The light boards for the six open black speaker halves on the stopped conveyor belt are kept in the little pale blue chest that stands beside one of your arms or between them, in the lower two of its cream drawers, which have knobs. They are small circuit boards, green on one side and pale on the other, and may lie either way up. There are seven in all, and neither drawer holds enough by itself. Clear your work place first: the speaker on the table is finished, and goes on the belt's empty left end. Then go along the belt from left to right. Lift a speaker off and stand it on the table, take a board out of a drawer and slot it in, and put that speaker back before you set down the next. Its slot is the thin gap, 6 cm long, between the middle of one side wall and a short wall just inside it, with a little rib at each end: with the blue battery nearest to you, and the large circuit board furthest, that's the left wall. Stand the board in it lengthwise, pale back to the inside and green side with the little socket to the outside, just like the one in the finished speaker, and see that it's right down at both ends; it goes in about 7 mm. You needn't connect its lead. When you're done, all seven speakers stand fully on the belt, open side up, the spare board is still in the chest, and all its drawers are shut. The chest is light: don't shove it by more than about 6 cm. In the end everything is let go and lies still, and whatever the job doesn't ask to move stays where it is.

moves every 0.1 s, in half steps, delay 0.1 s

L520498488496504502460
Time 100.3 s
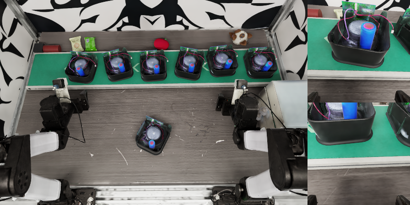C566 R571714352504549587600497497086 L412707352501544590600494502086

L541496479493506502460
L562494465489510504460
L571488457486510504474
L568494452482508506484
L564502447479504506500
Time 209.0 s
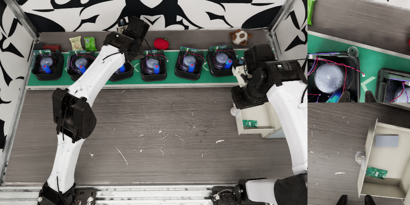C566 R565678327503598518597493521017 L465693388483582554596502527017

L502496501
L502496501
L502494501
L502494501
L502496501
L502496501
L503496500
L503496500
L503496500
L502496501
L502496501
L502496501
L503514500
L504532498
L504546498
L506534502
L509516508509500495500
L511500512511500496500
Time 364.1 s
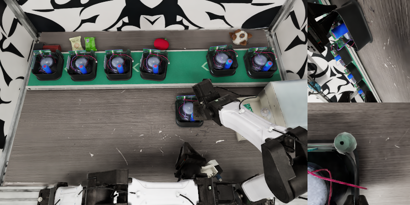C566 R542717334503593536600497500003 L520700297491547588461580454016

R487500503502496504498
R487500503502496504498
R489500501502496504498
R490498502
R492498501
R494498501
R497498500
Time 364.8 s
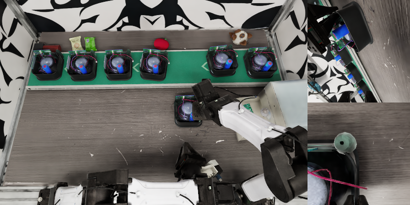C566 R541717335501593537600499501003 L520700297491547588461580454016

hold
hold
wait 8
R500496500500500500514
R500496500500500500515
R500496500500500500512
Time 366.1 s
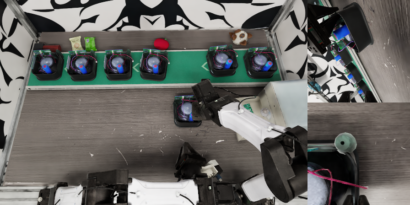C566 R540717335500593537600499501010 L520700297491547588461580454016

hold
R500482500
R500470500
R500448500
R499430502
R504432501498496499500
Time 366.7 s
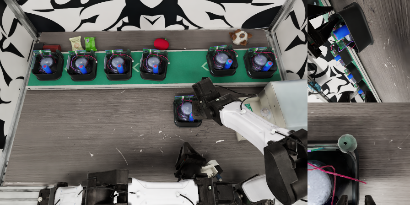C566 R540713335500593538600500502017 L520700297491547588461580453016

R511444496497492497500
R526468493491480492500
R538484492488468490500
R547490497488458490500
R546492501489450491500
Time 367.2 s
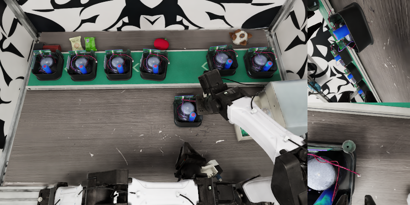C566 R543704336498593536599498511017 L520700297491547588461580453016

R542490503491444492500
R539488503491440492500
R537490502491438492500
R537494502488438493500
R538500500486438491500
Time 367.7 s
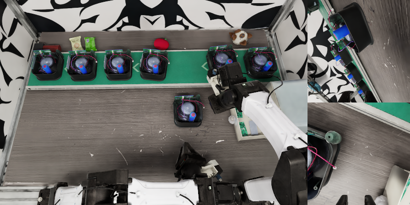C566 R553702338493595531591494541017 L520700297491547588461580453016

R538506498484438492500
R538510495482438493500
R539510493482438493500
R538508495482438493500
R538508492482438493500
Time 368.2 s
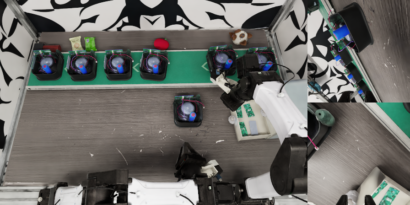C566 R562701340490597523571491569017 L520700297491547588461580453016

R538508492481440495500
R540508489481440495500
R539508488480440496500
R535508485480444496500
R524510483481456498500
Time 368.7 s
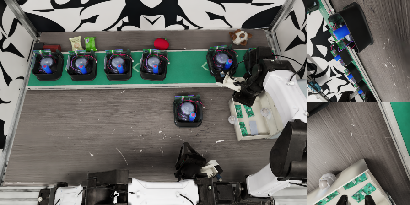C566 R571700343490598514543491590017 L520700297491547588461580453016

R520510482483462499500
R518512481483468499500
R521510484483472499500
R521512484483474499500
R517512483483480499500
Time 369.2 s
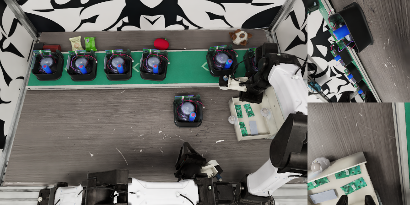C566 R575700343490599509522493597017 L520700297491547588461580453016

R517512483483482499500
R520512482483482499500
R520512482483484499500
R515512481484490500500
R508512481484494500500
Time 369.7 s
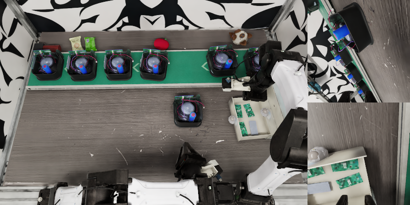C566 R577700344490599506510495599017 L520700297491547588461580453016

R505512481486498501500
R504512483486500501500
R504512483486500501500
R504510485489500501500
R502506488493500499500
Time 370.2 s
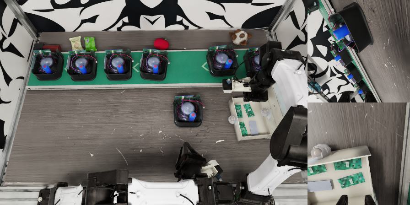C566 R578701343490599502508499600017 L520700297491547588461580453016

R501502493
hold
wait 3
R500510497
R499522494500496500500
R500542487500492500500
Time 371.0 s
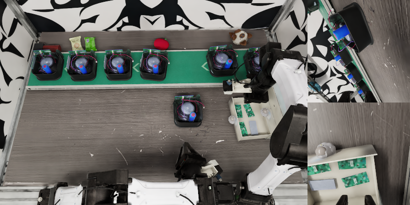C566 R578702341491600499508501600017 L520700297491547588461580453016

R501558483500488500500
R502546491503488500500
R503540500506490499500
R502536507508494499500
R502540501506494499500
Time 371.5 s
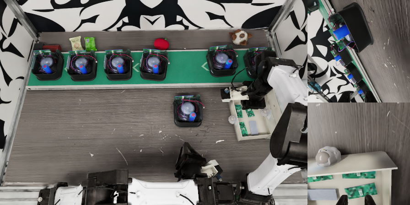C566 R578710338490599497502503600017 L520700297491547588461580453016

R502530501
R502528504
R502528504
R500532500
R498532499
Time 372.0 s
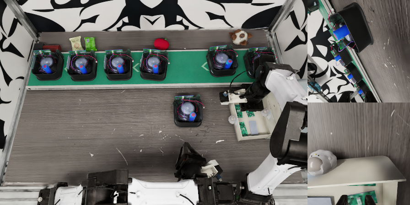C566 R578714338491600499500501600017 L520700297491547588461580453016

R498526499
R498524499
R498524499
R498522499
R500518497
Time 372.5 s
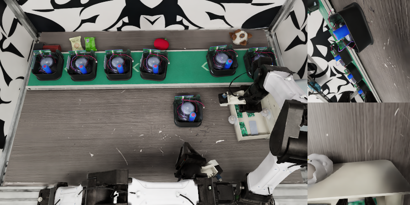C566 R578717339491600499500501600017 L520700297491547588461580453016

R500514497
R498512496
R497512495
R498512493
R499510494
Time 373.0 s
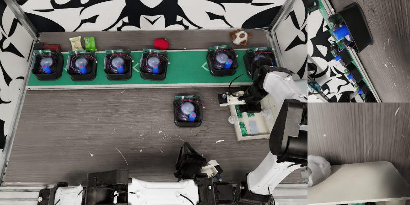C566 R578718339491600499500501600017 L520700297491547588461580453016

R500506500
hold
hold
hold
hold
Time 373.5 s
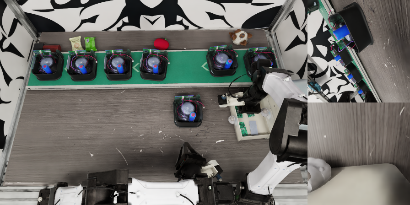C566 R578720338491600499500501600017 L520700297491547588461580453016

R500502500
R498504499
R498510499
R498514499
R498514499
R500512500
R500508500
R500504500
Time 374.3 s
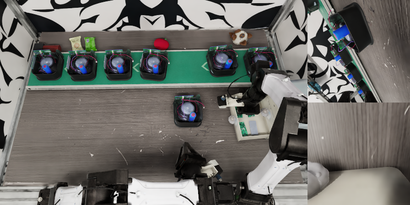C566 R578722338491600499500501600017 L520700297491547588461580453016

hold
hold
hold
R498502499499502502488
R498502499499502502488
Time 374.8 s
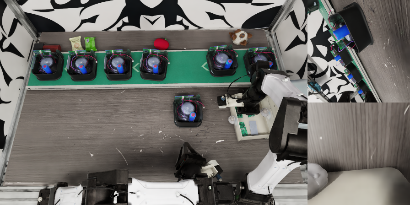C566 R578722338491600499500501600013 L520700297491547588461580453016

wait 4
R498500499500500500505
hold
hold
hold
R501486498 L487496497499498504500
R503472500 L474492494498496509500
R506446499 L462488490495496512500
R506418499 L453486488494494513500
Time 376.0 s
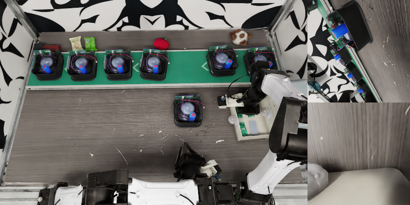C566 R578722338490600498500502600005 L518700296489547588460579453016

R494400498500504500500 L462486490497496510500
R485392490499508502500 L471484492498496506500
R459406471490518502500 L480484496
R439426455482526506500 L484484497
R434444454482524506500 L487484497
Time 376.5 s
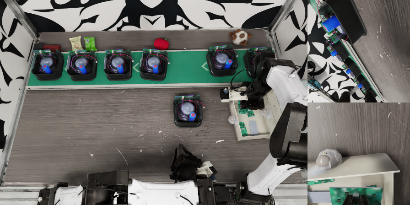C566 R576709337490599495506506600005 L515700295485548587457576451016

R430452453479530506500 L488482498
R427452456479536506500 L488484498
R435454465485532506500 L493488499
R428458464481536508500 L496494499
R424462464478542508500
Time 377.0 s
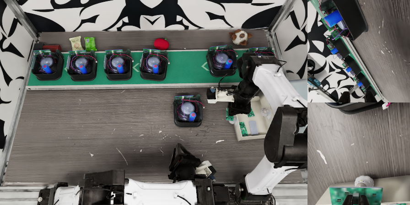C566 R563706328486597480521522595005 L513698295485548586458576450016

R439466476485532506500
R437470476481536508500
R432474475478540508500
R421474474471544510500
R415478472466546511500
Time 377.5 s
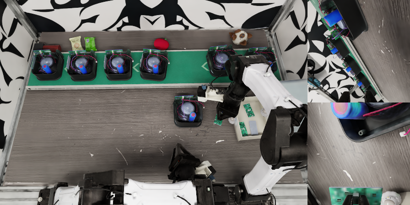C566 R551704323478593472540535585005 L513698295485548586458576450016

R412478472466546511500
R406476470466546511500
R422474475474536510500
R422474475477534509500
R429476476479530506500
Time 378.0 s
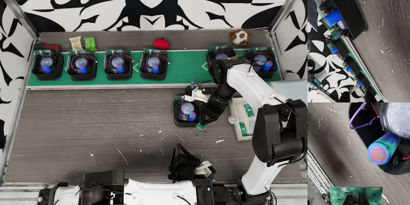C566 R536703317467586462556551565005 L513698295485548586458576450016

R429480476481528508500
R435482478484524507500
R449486484489520507500
R456486490492516506500
R462486492495514506500
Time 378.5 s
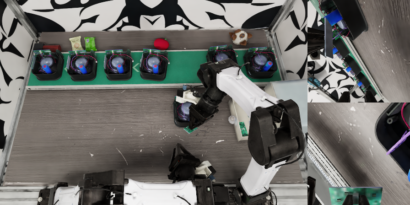C566 R526702313460581457564558551005 L513698295485548586458576450016

R467484493496510507500
R469484493499510507500
R471484494499508507500
R471484494499508507500
R471480497501506508500
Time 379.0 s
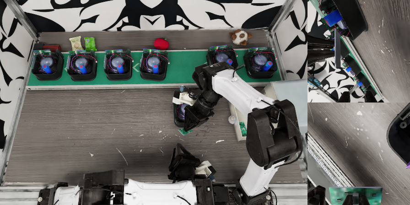C566 R522702311457579456567560544005 L513698295485548586458576450016

R477482497502504507500
R483482499504502508500
R487482500505502507500
R490482500505500507500
R490482500505500507500
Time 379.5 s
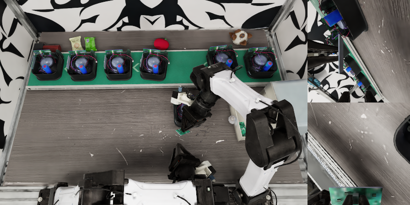C566 R520702311456578456568561541005 L513698295485548586458576450016

R490482500505498507500
R492482501505498507500
R494486501506500505500
R496488502505500504500
R499494502
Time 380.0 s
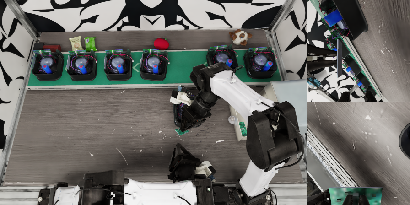C566 R519700310454578457566562542005 L513698295485548586458576450016

hold
hold
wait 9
L505492507500500500508
L509484515502500501508
L517472524
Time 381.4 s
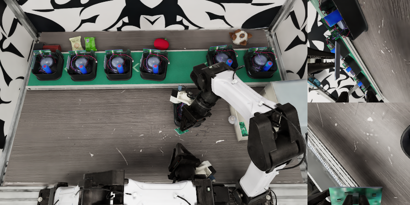C566 R518699311453578458566562542005 L513698295485548586457575450022

L523460532504498498500
L518466535
L506478536505498504500
L497494532505498507500
L497500529505500507500
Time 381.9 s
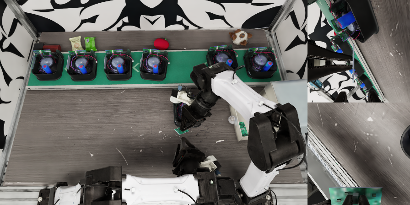C566 R518699311453578458566562542005 L517694299485549586459576450024

L500504528506500502500
L498506527
L497506529
L500500526
L500494526505500497500
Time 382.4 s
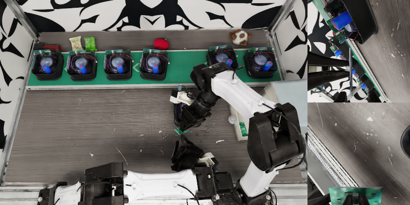C566 R518700310453578458566562542005 L516696302484549586456575450024

L500492526505500497500
L499488523505500497500
L500484518507498495500
L500480513505498494500
L500478510507498495500
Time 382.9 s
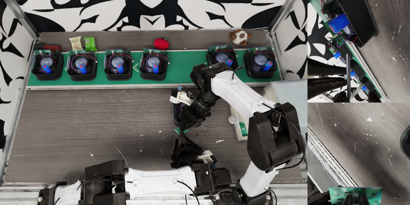C566 R518700311453578458566562542005 L516699304484548586455574450024

L500478510507498495500
L500478510507498495500
L500480510504498495500
L501482508504498495500
L501484506
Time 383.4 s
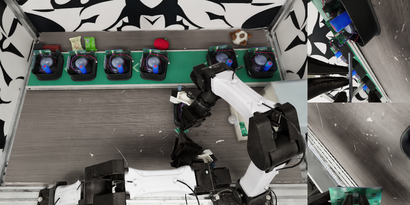C566 R518700311453578458566562542005 L515698305484547587456575451024

L503486503
L503488500
L503490500
L503494500
L503496500
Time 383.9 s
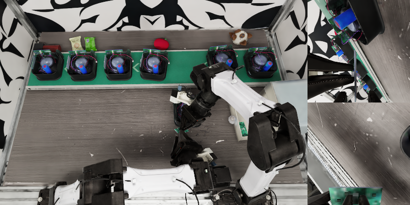C566 R518700311453578458566562542005 L515696305484546587457576452024

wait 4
L499504502
L497504503
L497504503
L496504505
L496504505
L497504503
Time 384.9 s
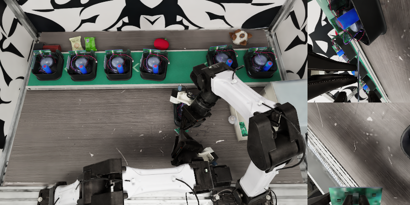C566 R518700310453578458566562542005 L516696306484546587458577452024

L496504502499502502476
L496506502499502502476
L496506502499502504492
hold
hold
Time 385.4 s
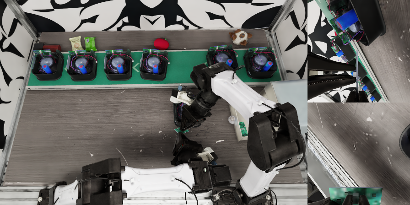C566 R519700311453578458566562542005 L516696306485547587458577451001

hold
hold
R498500499500498500514
R498500499500498500512
R498500499500500500507
hold
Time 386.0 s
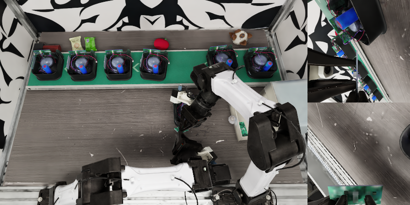C566 R519700311453578458566562542017 L515696306484547587456576452001

R505488507
R511478512
R528466528501504498500 L500500500499494492500
R544460547504508498500 L499500502497488485500
R560474562505518494500 L495500506495480478500
R569490564503522490500 L494500508494474472500
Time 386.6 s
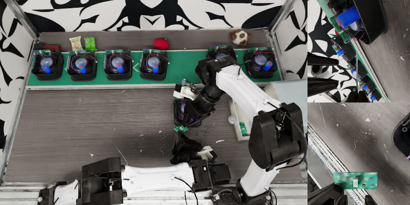C566 R522695315452578460567562541017 L515695307484546587460578451001

R564502555502522488500 L494504508492474472500
R563508559502524488500 L493516505489474473500
R565508563505526488500 L492524504486472476500
R565508566505528488500 L493526502486472476500
R560508562505528488500 L493528505486468473500
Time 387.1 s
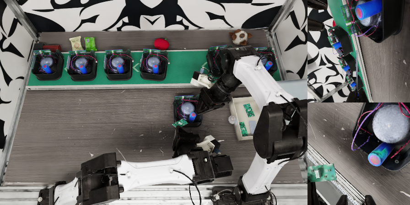C566 R535694326451582469576557531017 L514691310480550584484583447001

R554508560505526488500 L491536505484466469500
R536508545505520491500 L492540506483462468500
R522506531504512495500 L495540509482460465500
R511504522503508497500 L502538510481458464500
R508504519503506497500 L502540510481458464500
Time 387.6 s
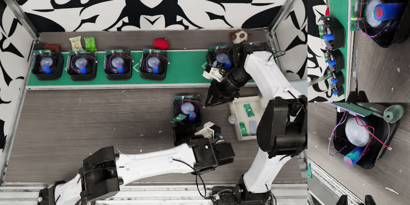C566 R542695332452584475581554523017 L513690314476559577515581443001

R506504518503506497500 L502540510479458465500
R506502518504506498500 L501542508479458465500
R504502517504504498500 L501544508479458465500
R504502514 L500544510479458465500
R504502508 L498544512479460465500
